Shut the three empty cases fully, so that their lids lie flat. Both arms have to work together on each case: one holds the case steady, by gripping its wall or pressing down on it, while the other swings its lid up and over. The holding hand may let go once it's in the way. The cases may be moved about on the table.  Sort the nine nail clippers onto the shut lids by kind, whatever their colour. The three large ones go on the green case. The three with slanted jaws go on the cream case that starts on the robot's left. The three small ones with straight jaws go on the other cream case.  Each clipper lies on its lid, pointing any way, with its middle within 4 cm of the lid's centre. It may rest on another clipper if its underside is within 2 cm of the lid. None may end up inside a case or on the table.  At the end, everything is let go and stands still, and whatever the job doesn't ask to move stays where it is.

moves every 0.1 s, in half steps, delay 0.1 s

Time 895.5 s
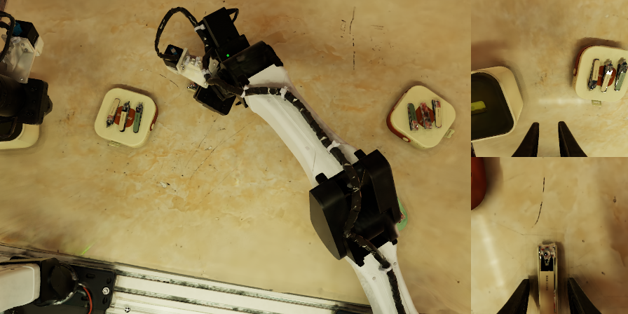C580 R481691323464592516541500591039 L413661307504598518599499484019

R502500500500500500461
R502500500500500500483
R502500500500500500484
R502500500500500500484
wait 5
R502478498
R502456498
R516424485500504500490
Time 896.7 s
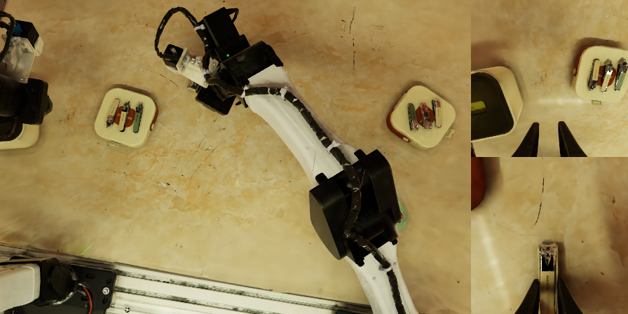C580 R481690323464592516541500591017 L413661307504598518599499484019

R529394477500508500490
R548394459502512502490
R556394450505512503490
R564408448507514505490
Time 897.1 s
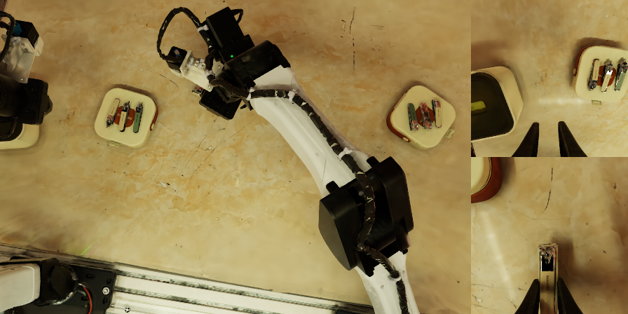C580 R485684317467593514543502590017 L413661307504598518599499484019

R562430461509514505490
R565450463511516504490
R562460461511514504490
R562460459511514506490
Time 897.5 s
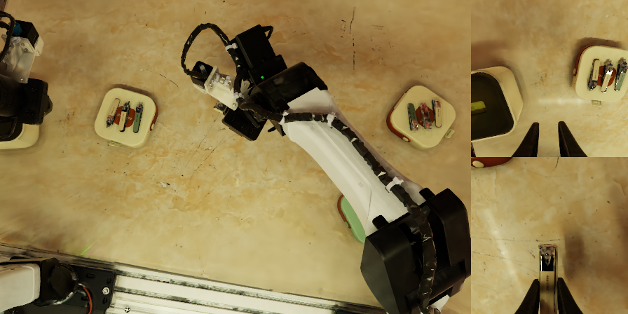C580 R496679307469594514548503587017 L413661307504598518599499484019

R561454463513516506490
R559454466514516508490
R561456465513516506490
R560462461513516506490
